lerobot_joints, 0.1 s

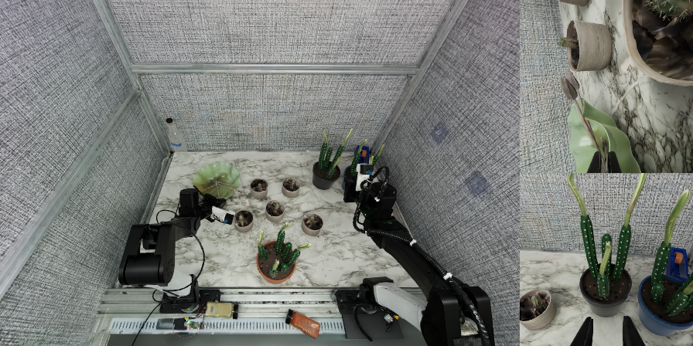R joints 5 61 33 13 -1 0, 368 -274 234, 96 9 -25, 9 -100 -1, 24. L joints 2 87 29 21 34 106, 361 224 87, 68 -54 -49, -46 21 -86, 6. Camera -134 70 876, 64 0 -77, 0 -100 1
{"right_j1.pos": 4.8, "right_j2.pos": 60.6, "right_j3.pos": 33.2, "right_j4.pos": 13.0, "right_j5.pos": -1.2, "right_j6.pos": 0.5, "right_grip.pos": 26, "left_j1.pos": 1.7, "left_j2.pos": 86.6, "left_j3.pos": 29.1, "left_j4.pos": 21.3, "left_j5.pos": 33.7, "left_j6.pos": 105.9, "left_grip.pos": 7}

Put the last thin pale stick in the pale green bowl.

{"right_j1.pos": 4.7, "right_j2.pos": 60.9, "right_j3.pos": 33.7, "right_j4.pos": 12.9, "right_j5.pos": -0.9, "right_j6.pos": -0.1, "right_grip.pos": 26, "left_j1.pos": 1.9, "left_j2.pos": 86.0, "left_j3.pos": 28.7, "left_j4.pos": 21.6, "left_j5.pos": 35.0, "left_j6.pos": 105.0, "left_grip.pos": 1}
